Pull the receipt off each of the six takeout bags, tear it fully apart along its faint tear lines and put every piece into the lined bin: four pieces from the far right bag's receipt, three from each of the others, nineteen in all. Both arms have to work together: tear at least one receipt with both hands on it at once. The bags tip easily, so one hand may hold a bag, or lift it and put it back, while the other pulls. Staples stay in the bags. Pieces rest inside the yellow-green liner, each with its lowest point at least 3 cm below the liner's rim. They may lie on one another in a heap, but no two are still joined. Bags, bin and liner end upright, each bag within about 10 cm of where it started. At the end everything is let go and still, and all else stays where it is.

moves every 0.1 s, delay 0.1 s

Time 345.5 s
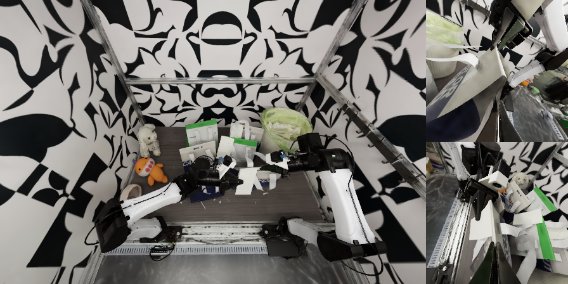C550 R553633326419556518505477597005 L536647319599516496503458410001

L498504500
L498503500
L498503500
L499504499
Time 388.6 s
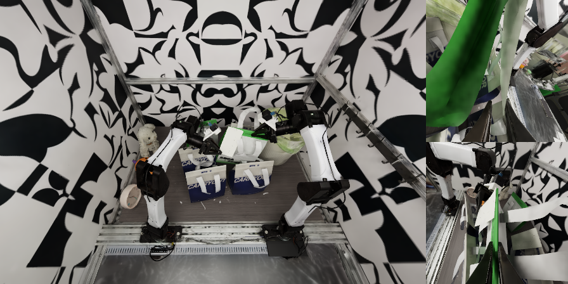C550 R548623364414548516512488599009 L516645355590534471491450414023

L499492494500500497500
L498492494
L498491493
L498490493
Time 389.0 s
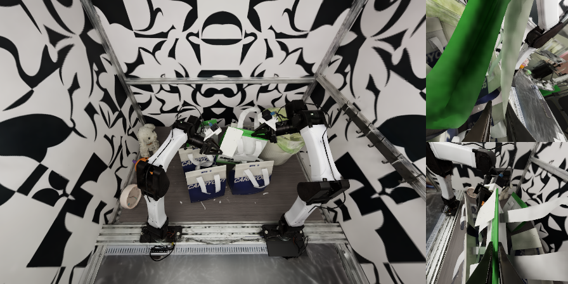C550 R548623364414548516512488599009 L516645356590533472491450414023

L498491493
L498493495
L499497498
hold
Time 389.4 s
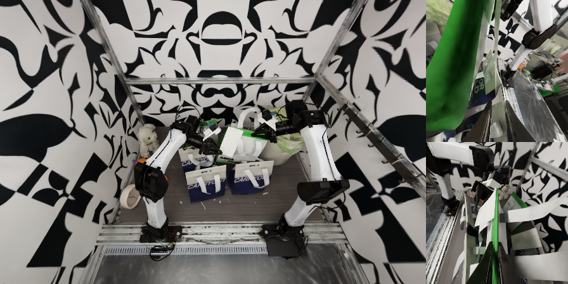C550 R548623364414548516512488599009 L515642354591531471490451414023

L500503501
L500503501
L500503501
L500502501
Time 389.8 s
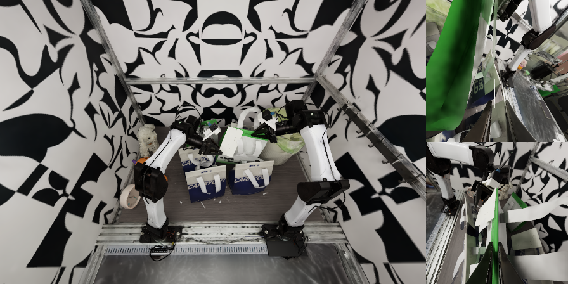C550 R548623364414548516512488599009 L515642354591531471490450414023

L500502501
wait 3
L500502500
L499503500
L499503500500500500478
L499501500500500500478
L500500500501500500493
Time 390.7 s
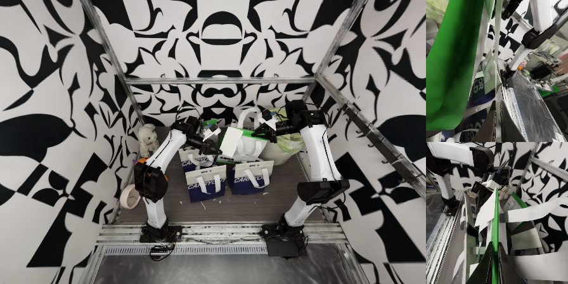C550 R548623364414548516512489599009 L515643354591531471490449414000

hold
hold
hold
L500500499
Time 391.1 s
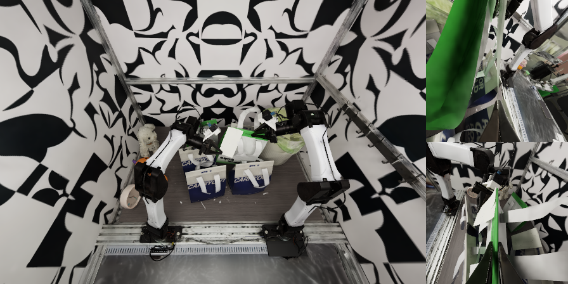C550 R548623364414548516512489599009 L515643354591531471490450414000

L500501499
L499507498
L499512496
L498517494
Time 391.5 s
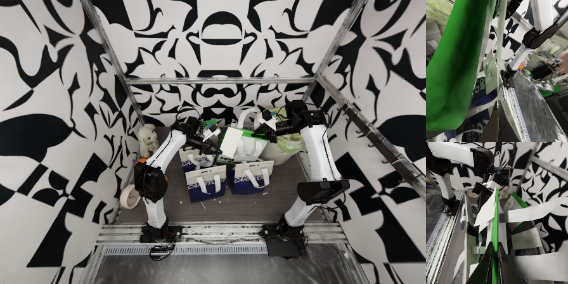C550 R548624364414548515512490599009 L515645354591530472489452413000

R500497502 L498520493
R500495503 L497514490
R501494504503501501492 L496508487498499503500
R499501504 L492486488499495500500
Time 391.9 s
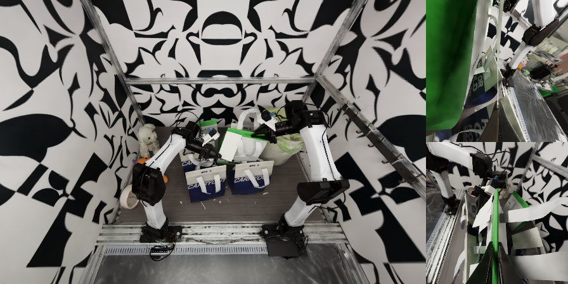C550 R548623365414548517512487598009 L514650351591529470489448415000

R498508503498501499492 L488468488499492497500
R496524509496501497492 L482452493498487493500
R495538514493502496492 L478444499496483490500
R494551521492503493492 L477445505493482489500
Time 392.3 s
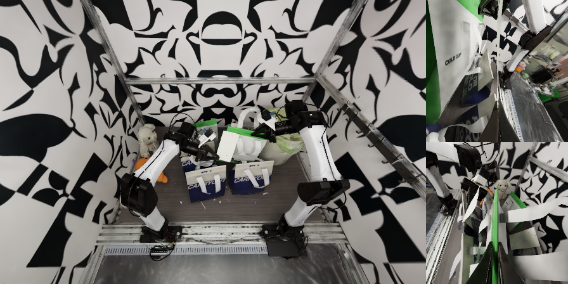C550 R548625366414548518513488598009 L510641346594526478494449414000

R493557526492503492492 L480446508492483489500
R492559528493503491492 L487456510493488490500
R493563531492504490492 L491467510494491492500
R495562529491504490492 L496481509496495495500
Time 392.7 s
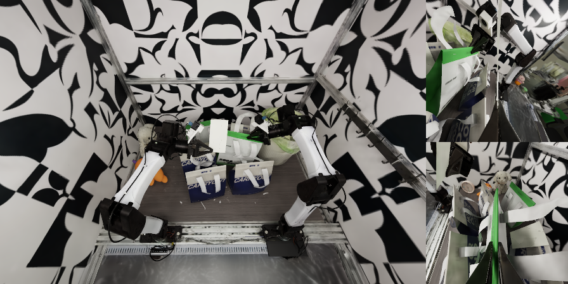C550 R546640373417553517515493599009 L503626346599514493503443418000

R495556526492504490492 L498489508497497497500
R497544518493503492492 L499493506
R498535514495502493492 L499495505
R499527509496502494492 L499497504
